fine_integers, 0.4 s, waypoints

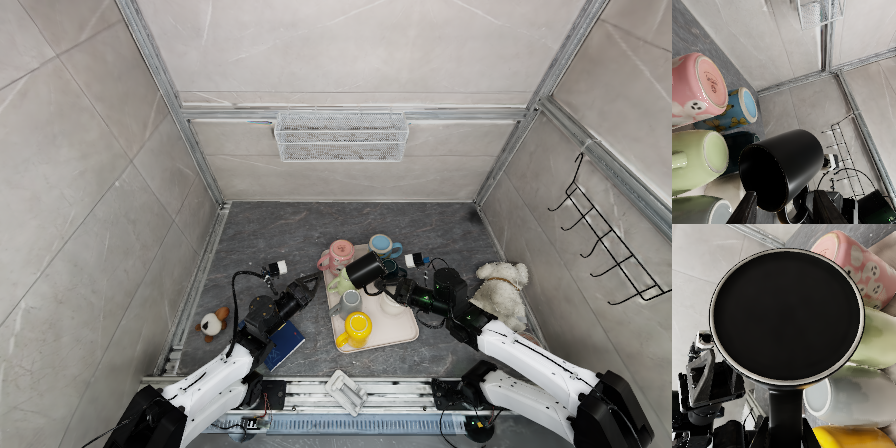R 238 -68 192, 47 82 -31, 20 -44 -87, 16. L 253 118 206, 73 -69 0, -21 -22 95, 35. Camera -116 68 891, 64 0 -77, 0 -100 0
23835,-6844,19184,-19328,1146,-6259,1594,25293,11762,20646,15889,4094,8732,3465

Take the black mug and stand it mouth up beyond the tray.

26466,-4740,23034,-17452,1848,-6487,0,26655,10311,25497,13752,4017,8006,3372
